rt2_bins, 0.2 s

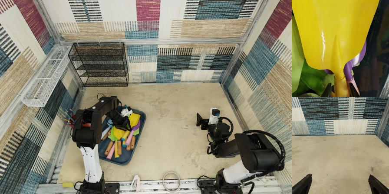R 368 -306 108, 98 1 -18, 0 -100 -4, 94. L 318 171 46, -24 -53 -82, -32 -75 58, 29. Camera -116 64 876, 64 -1 -77, -3 -100 -1

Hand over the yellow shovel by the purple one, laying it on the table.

0 128 128 128 128 128 128 0 128 128 128 128 128 128 177
